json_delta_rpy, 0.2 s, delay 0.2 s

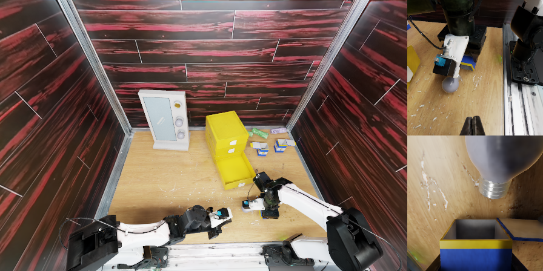R 171 -250 46, -4 -12 -99, 99 -10 -3, 49. L 109 -49 137, 17 -91 -37, -98 -19 0, 0. Camera -76 60 882, 66 -2 -75, -2 -100 1

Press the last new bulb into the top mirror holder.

{"right": {"position": {"x": -0.4, "y": -0.9, "z": 0.0}, "grip": 0.54}}
